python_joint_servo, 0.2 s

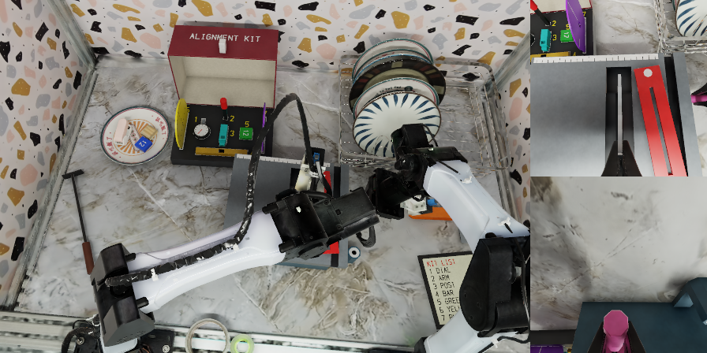R joints 10 106 75 -57 -19 103, 330 -194 69, 1 33 -94, -100 3 1, 15. L joints -64 111 106 -67 -34 -55, 274 -36 204, 63 1 -78, -4 -100 -4, 3. Camera -7 22 887, 43 2 -90, 8 -100 1
right.servo_j([0.170, 1.847, 1.315, -0.992, -0.339, 1.792])
right.gripper.move(0.015)
left.servo_j([-1.114, 1.930, 1.853, -1.172, -0.589, -0.962])
left.gripper.move(0.003)

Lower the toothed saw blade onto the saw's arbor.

right.servo_j([0.176, 1.851, 1.315, -0.981, -0.373, 1.791])
right.gripper.move(0.000)
left.servo_j([-1.117, 1.899, 1.763, -1.071, -0.599, -0.964])
left.gripper.move(0.000)
